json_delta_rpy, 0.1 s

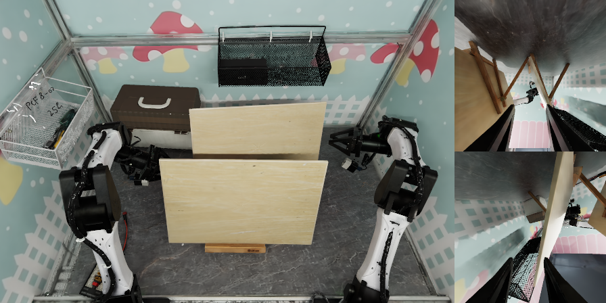R 503 -333 189, 36 90 -23, -85 42 31, 47. L 381 224 174, 2 -84 -54, 99 7 -7, 48. Camera -122 44 880, 64 0 -77, 0 -100 0

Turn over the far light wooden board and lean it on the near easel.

{"right": {"position": {"x": -0.3, "y": 0.2, "z": -0.4}, "rotation": {"roll": 0.3, "pitch": -0.1, "yaw": -0.1}, "grip": 0.49}, "left": {"position": {"x": 4.7, "y": -1.4, "z": 0.4}, "rotation": {"roll": -1.2, "pitch": 1.0, "yaw": 0.8}, "grip": 0.51}}
